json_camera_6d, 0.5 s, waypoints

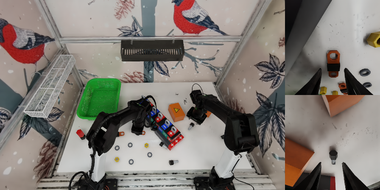R 335 168 931, 6 57 82, 75 52 -42, 46. L -25 229 924, 0 63 77, -21 76 -62, 51. Camera 887, 0 -64 -77
{"right": {"position": [0.335, 0.168, 0.931], "rotation": [0.663, -0.636, 0.395, 0.747, 0.518, -0.417], "gripper": 0.046}, "left": {"position": [-0.025, 0.229, 0.924], "rotation": [0.977, 0.167, -0.132, -0.213, 0.757, -0.618], "gripper": 0.051}}

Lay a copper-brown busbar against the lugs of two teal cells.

{"right": {"position": [0.335, 0.168, 0.931], "rotation": [0.663, -0.636, 0.395, 0.747, 0.518, -0.417], "gripper": 0.046}, "left": {"position": [-0.026, 0.241, 0.939], "rotation": [0.979, 0.159, -0.124, -0.202, 0.754, -0.625], "gripper": 0.050}}
